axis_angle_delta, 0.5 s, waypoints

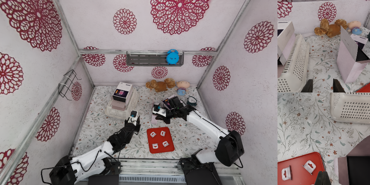R 268 -67 185, 15 68 -72, 98 -22 -1, 0. L 264 83 228, 89 -37 -27, -39 -92 -1, 30. Camera -119 87 937, 65 -3 -76, -5 -100 0

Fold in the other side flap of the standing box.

right position: 0.5 0.3 -0.9; rotation: -0.22 0.97 -0.09 0.5
left position: 0.0 0.0 0.0; gripper: 3.0
